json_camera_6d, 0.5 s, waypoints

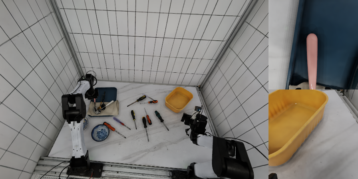R 412 188 877, 24 -34 91, 96 22 -17, 92. L -338 73 1013, -7 50 86, 97 -17 18, 26. Camera 857, 2 -67 -74
{"right": {"position": [0.412, 0.188, 0.877], "rotation": [0.138, -0.916, -0.378, 0.961, 0.216, -0.174], "gripper": 0.092}, "left": {"position": [-0.338, 0.073, 1.013], "rotation": [-0.242, -0.850, 0.467, 0.967, -0.175, 0.184], "gripper": 0.026}}

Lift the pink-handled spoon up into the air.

{"right": {"position": [0.412, 0.188, 0.877], "rotation": [0.138, -0.916, -0.378, 0.961, 0.217, -0.174], "gripper": 0.092}, "left": {"position": [-0.340, 0.089, 1.036], "rotation": [-0.254, -0.849, 0.462, 0.964, -0.183, 0.195], "gripper": 0.026}}
